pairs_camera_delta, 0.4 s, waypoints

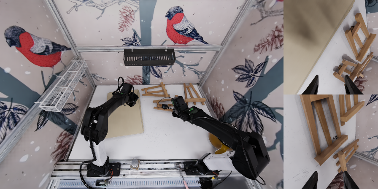R 263 101 762, 16 -5 99, 21 -97 -9, 44. L -45 51 853, 43 17 89, 51 -85 -8, 44. Camera 797, -1 -64 -77

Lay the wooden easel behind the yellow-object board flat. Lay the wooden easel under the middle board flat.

R: position x=-2 y=-20 z=-12 rotation rx=+3.8 ry=-1.3 rz=-0.3 grip=+1 | L: position x=-6 y=-29 z=-22 rotation rx=+6.3 ry=-0.3 rz=-1.6 grip=-1
